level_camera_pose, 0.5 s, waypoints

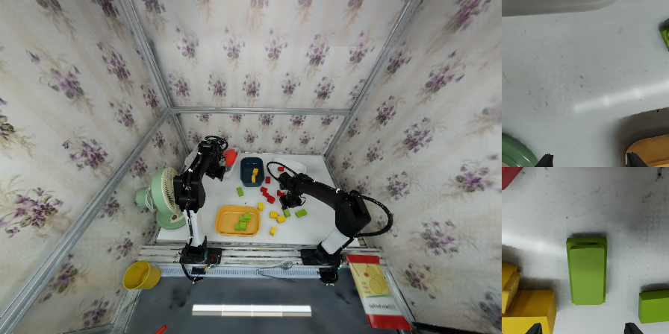R 227 783 385, 2 100 -3, 96 -1 28, 47. L -186 699 523, 1 100 -1, 96 -1 -28, 43. Camera 854, 1 75 66, 100 -2 0
R557696346502600497596499528047 L453675381501600499596499472043

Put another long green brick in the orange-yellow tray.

R557710347502600499596498529048 L453675381501600500596499472043
